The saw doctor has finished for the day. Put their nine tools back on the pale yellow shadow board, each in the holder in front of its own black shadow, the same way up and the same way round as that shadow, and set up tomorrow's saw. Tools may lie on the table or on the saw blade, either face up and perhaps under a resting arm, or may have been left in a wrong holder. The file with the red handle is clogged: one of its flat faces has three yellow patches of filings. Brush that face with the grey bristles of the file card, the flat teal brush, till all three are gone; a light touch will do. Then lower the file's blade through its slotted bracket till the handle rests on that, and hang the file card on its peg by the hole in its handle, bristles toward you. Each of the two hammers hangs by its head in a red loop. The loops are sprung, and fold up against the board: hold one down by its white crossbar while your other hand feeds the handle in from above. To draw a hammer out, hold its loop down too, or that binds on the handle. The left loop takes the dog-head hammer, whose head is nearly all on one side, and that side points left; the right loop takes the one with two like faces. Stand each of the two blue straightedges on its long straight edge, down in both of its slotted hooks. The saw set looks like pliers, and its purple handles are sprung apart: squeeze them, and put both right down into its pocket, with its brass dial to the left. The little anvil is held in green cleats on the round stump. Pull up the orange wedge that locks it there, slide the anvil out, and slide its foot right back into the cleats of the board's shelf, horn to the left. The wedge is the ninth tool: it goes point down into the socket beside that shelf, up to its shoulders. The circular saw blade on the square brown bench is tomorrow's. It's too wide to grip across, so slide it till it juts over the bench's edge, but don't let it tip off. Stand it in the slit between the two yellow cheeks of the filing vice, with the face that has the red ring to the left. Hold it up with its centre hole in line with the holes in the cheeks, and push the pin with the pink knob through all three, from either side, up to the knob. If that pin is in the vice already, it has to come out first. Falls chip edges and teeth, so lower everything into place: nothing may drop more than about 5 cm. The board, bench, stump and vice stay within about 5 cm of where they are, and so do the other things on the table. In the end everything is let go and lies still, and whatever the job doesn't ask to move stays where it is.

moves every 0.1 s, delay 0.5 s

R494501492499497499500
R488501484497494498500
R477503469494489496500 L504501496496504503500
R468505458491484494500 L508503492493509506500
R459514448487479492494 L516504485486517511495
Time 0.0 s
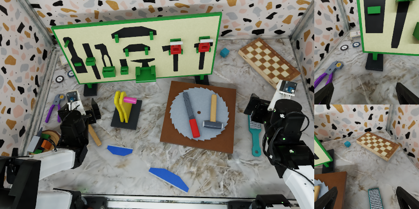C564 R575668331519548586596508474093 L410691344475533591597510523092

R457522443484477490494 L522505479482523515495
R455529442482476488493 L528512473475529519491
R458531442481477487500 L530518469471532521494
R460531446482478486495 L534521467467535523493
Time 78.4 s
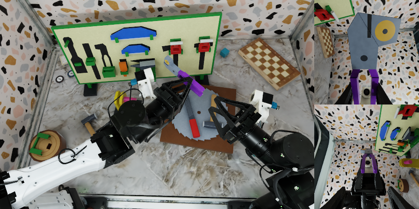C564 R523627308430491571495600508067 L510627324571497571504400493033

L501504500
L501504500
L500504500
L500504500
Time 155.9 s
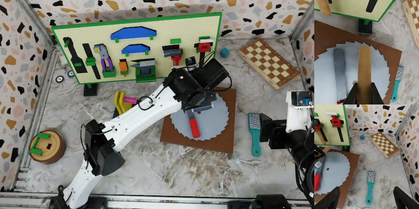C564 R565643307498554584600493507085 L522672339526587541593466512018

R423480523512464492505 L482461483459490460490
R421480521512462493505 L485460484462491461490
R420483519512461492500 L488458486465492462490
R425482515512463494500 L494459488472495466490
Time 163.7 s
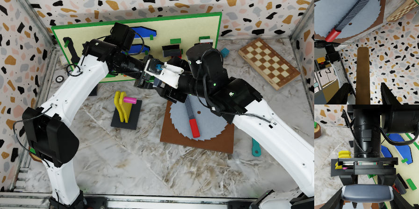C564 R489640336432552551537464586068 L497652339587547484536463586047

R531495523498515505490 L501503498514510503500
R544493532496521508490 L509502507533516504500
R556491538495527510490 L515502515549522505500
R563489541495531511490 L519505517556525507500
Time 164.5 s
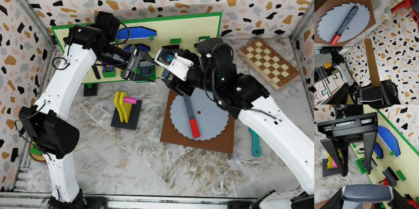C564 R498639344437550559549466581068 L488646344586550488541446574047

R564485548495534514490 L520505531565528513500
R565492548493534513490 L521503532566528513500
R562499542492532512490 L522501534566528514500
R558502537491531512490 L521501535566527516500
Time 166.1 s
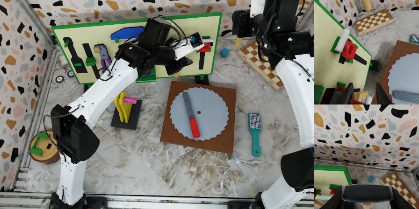C564 R554628382492547588600499509068 L515657367569560540526531409033

L503488509513500502500
L503491506509499501500
L503493505507499500500
L503493504506499499500
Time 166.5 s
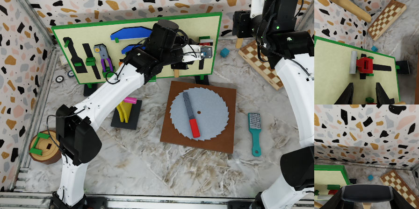C564 R555630382494548587600500506068 L520652373569549554505571430033

L503494503504499499500
L502495502
L501496501
L500497501
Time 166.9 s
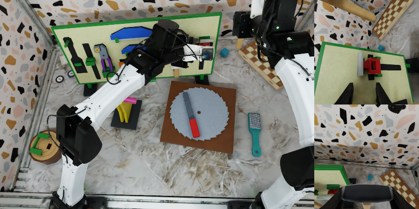C564 R556630382495549587600500506068 L521650375568545558502579438033

L500498500
hold
hold
L506502505
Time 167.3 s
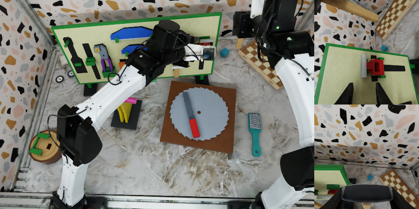C564 R556630382495548587600500506068 L521649375568542560502581441033

L512506510
L517509515
L518517516
L514524507498500502500
L509525499500500503500
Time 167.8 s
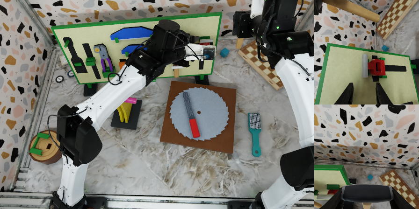C564 R556630382495548587600500506068 L521649376568542561503581441033

L504524491504498503500
L503518487509498503500
L501509482513497503500
L500498482518496502500
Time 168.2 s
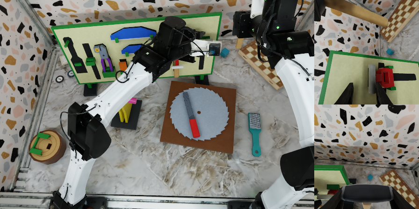C564 R556630382495548587600500506068 L527649380569539561504582444033

L499489485521496500500
L498488488523495500500
L498486492524495499500
L497485494524495498500
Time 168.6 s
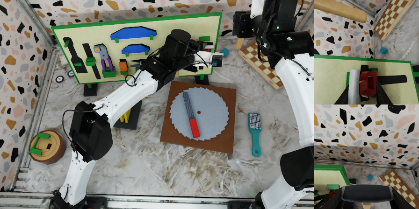C564 R556630382495548587600500506068 L529661377566541563500583445033

L497485495524495497500
L497487496524495498500
L497493498523495498500
L498500500522495499500
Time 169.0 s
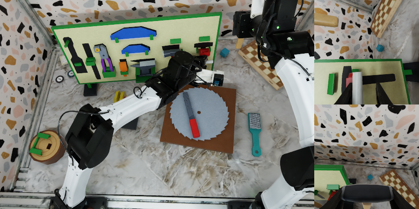C564 R556630382495548587600500506068 L530669371563535569497590457033

L498503502515496499500
L497508502508497500500
L497504501504498500500
L497501501503498500500
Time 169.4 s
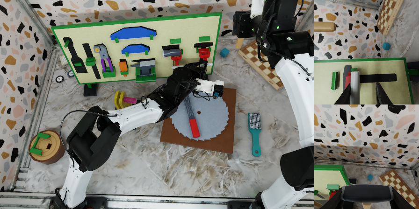C564 R556630382495548587600500506068 L530670368561520577498597476033

L498505501
L498508500
L499509500
L499510500
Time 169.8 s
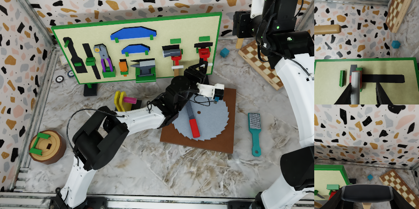C564 R556630382495548587600500506068 L530670368559507580500600491033

L500508500
L500505500
hold
hold
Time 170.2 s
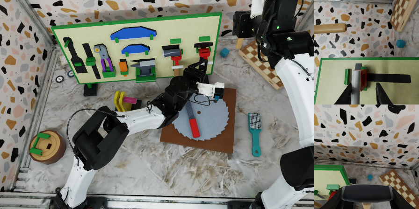C564 R556630382495548587600500506068 L529668368559504581501600494033

hold
R493500501
R486501501
R473501502
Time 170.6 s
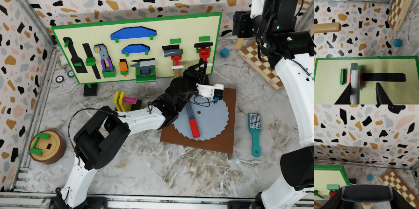C564 R556630382495548587600500506068 L529671368558506581500600493033

R462502503499500500490
R451503504498500501490
R449505503497501501490
R455509502496502500490
R462513500495503500490
R477517498495504499490
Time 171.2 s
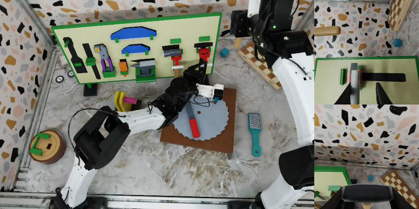C564 R552629383495548588600499506068 L529671368558506581500600493033

R490520497496504499490
R499521495496504499490
R502522495497503499490
R501514495498502500490
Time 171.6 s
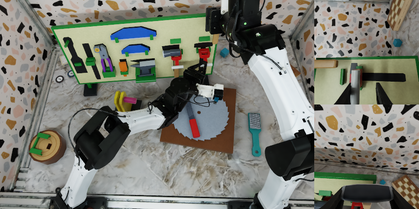C564 R534628386491547588599500510068 L529671368558506581500600493033

R500502495
R500491495503502502490
R500491495503502501490
R501493494
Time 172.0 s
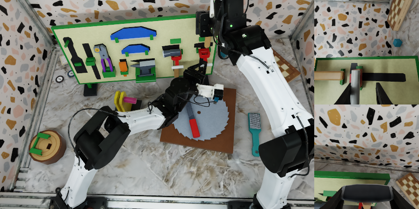C564 R530635386493551586600499509068 L529671368558506581500600493033

R500493493
R500492494
R500493497
R501497499
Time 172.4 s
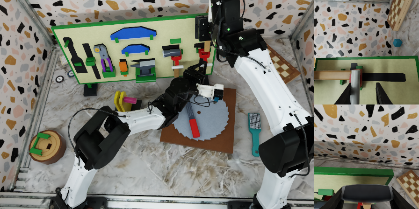C564 R530637386493552585600499508068 L529671368558506581500600493033

R501502500
R500504500
R500504500
R500503500
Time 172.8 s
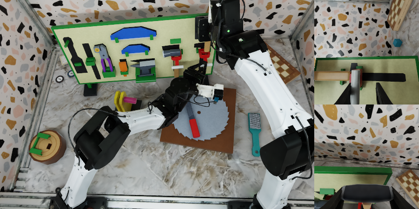C564 R530635385494550587600499507068 L529671368558506581500600493033

R500503500
R500503500
R500502500
hold
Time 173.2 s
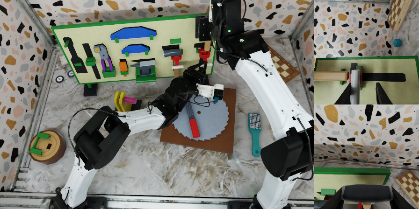C564 R530635385495549587600499507068 L529671368558506581500600493033

hold
R498501500499499501490
R496500500498499501490
R496500500
R496500501
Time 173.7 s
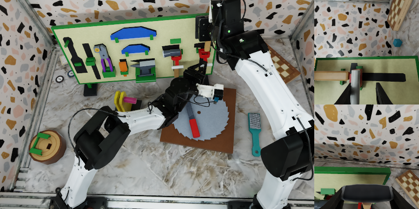C564 R530635385495550587600499507068 L529671368558506581500600493033

R496501501
R495503501
R495503502
R495503502
R496504502
R497508502
R497509502
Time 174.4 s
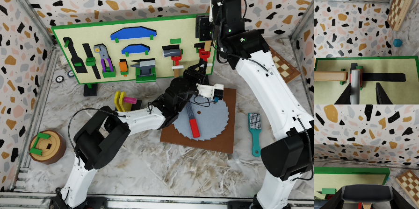C564 R530634384495550587600500506068 L529671368558506581500600493033

R498507502
R499502501
R500497500
R501495500
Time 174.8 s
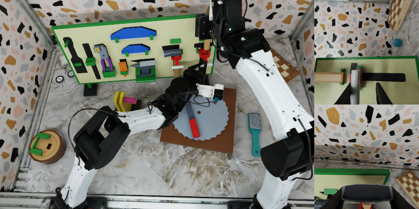C564 R529633384494549587600501507068 L529671368558506581500600493033

R501496500
R501498499
R501498500
R501498499
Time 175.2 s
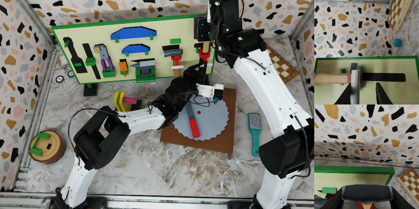C564 R529636385494552585600500507068 L529671368558506581500600493033

R501498500
R501498500
R501498499
R501498500
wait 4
R501501499
R501503498
R501506496
R502504494
R502499494
R502499494
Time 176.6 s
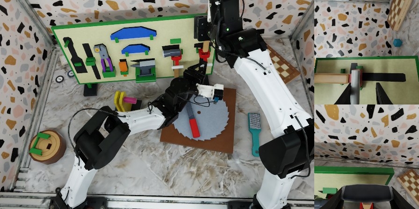C564 R529636385493551585600500507068 L529671368558506581500600493033

R501502494
R501504494
R501507495
R501509495
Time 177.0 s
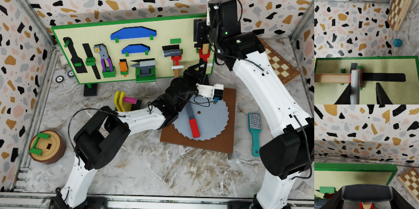C564 R529639385493552585600500508068 L529671368558506581500600493033

R501510495
R501508496
R501505496
R501504495
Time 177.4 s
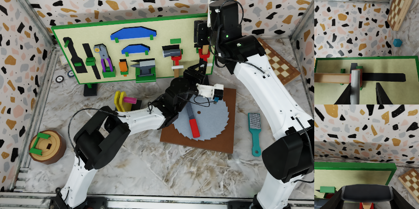C564 R529639384493550586600501507068 L529671368558506581500600493033

R501504495
R501505496
R500507496
R500508496
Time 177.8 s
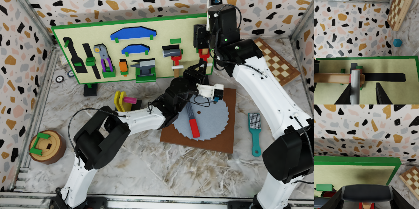C564 R529644384493552585600501508068 L529671368558506581500600493033

R500507497
R500504498
R500498498503501500490
R500494498503501500490
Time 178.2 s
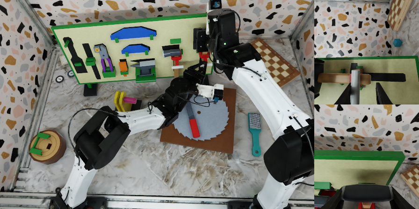C564 R529647383493552585600501508068 L529671368558506581500600493033

R500492499503501500490
R500492499503501500490
R500493499503501500490
R500493499
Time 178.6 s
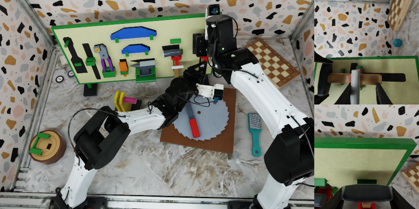C564 R529652383493553584600501508068 L529671368558506581500600493033

R500493499
R501494499
R501497499
hold
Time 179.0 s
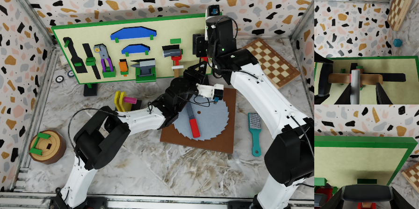C564 R529652383493553585600501508068 L529671368558506581500600493033

R501503499
R500504499
R500504499
R500503500
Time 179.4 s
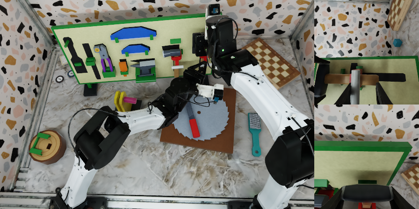C564 R528650383493550586600501507068 L529671368558506581500600493033

R500503500
R500503500
R500503500
R500503500
R500503500
R500503499
R500502500
R500502500
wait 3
L495495495501500499500
L491490489502500498500
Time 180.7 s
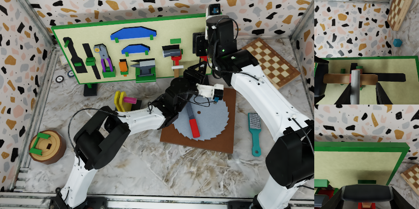C564 R529650382494551586600500507068 L529671368558506581500600493033

L485491481
L481491474
L476488472
L471486472
R500508499 L466475475503499496500
R500515497 L464463477505499494500
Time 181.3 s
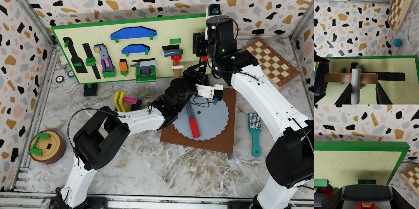C564 R529650382494551586600500507068 L528671366558506581500600493033

R500523496 L463458479506499493500
R500525494 L463460479506499493500
R500518495 L463467482505499494500
R500512496503500501490 L464472484505499495500
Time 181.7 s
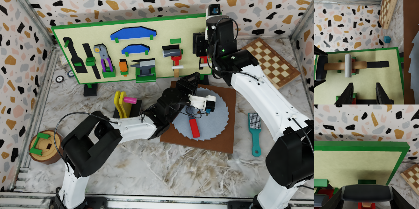C564 R529650382494551586600500507068 L521675358559512580495599489033

R500503498505500502490 L470476488505499495500
R500497500505500502490 L476478490505500495500
R500494500505500502490 L484481495505500496500
R499494500505500502490 L489483498504500496500
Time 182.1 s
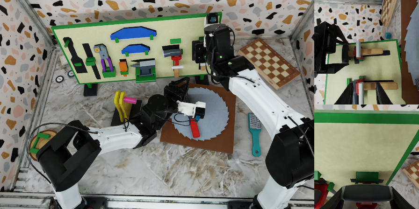C564 R529659381494554584600499507068 L511668350559511580496599489033

R499496500505500502490 L492484500504500496500
R499498500505500502490 L492485500504500496500
R499497501504500502490 L492485500504499496500
R500497501504500501490 L492485500504499496500
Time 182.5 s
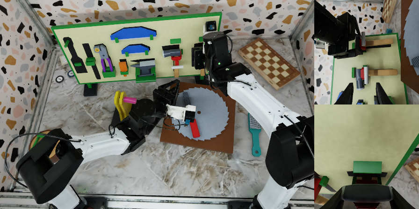C564 R529665380494555583600499507068 L504665346558510581497599490033

R499497501503500501490 L493486501504499496500
R500497501503500501490 L495489501503500497500
R500497501503500502490 L498494500
R499497501503500501490
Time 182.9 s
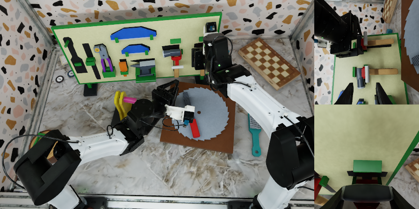C564 R529665380494553584600500507068 L503664346559510580497599490033

R499497501
R499497501
R499497501
R499497501
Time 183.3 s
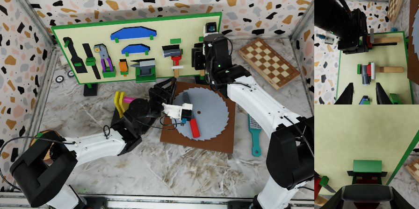C564 R529665380494553585600500507068 L501661346558506581500600493033

R500497501
R500497501501500501517
R500497501501500501517
R499497501501500501516
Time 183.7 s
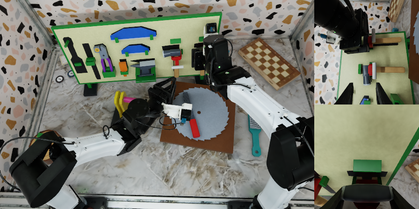C564 R529665380494552585600500507068 L501661346559505581501600493033

R501504498
R502507496496500499500
R502507496496500499500
R502507496496500498500
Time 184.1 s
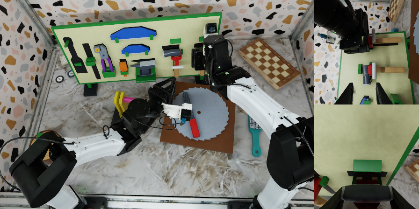C564 R529664380494550586600500507076 L501661346559505581501600493033

R501506496497500499500
R502499487 L503504502498501506500
R503491478 L505506504496502511500
R511487464498500499500 L511509506492505521500
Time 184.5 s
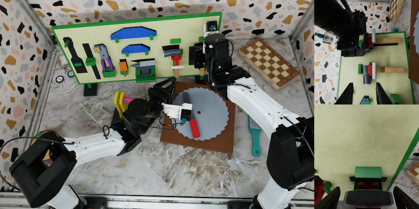C564 R528663381493548587600501507084 L501661346559505581501600493033

R518486457497501499500 L515508508489508528500
R534497450494503498494 L517512502486510536506
R546508446490504497494 L515522494483511542506
R552521445487505496490 L513534483480511547509
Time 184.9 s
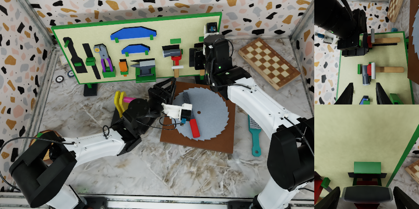C564 R529664379494551586600500507084 L501662346559508581499600492033

R555527447486505496493 L512543474478512550505
R550533446486504496491 L512553464476513552509
R546537445485503496495 L507561458475512555507
R543541444485502497493 L501561449475511557506
